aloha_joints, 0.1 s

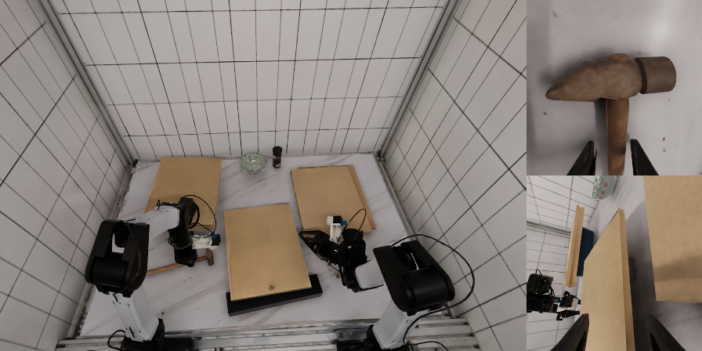R joints 13 100 20 57 -35 58, 332 -134 72, 61 72 -33, 4 -45 -89, 55. L joints -7 106 61 -54 3 65, 270 259 17, -15 -5 -99, -94 -30 15, 31. Camera -113 1 919, 65 1 -76, 2 -100 0
[-0.124, 1.848, 1.072, -0.941, 0.059, 1.138, 0.33, 0.221, 1.749, 0.345, 0.992, -0.606, 1.005, 0.59]

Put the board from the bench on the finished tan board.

[-0.119, 1.804, 1.182, -1.093, 0.063, 1.146, 0.34, 0.221, 1.749, 0.345, 0.993, -0.606, 1.005, 0.61]
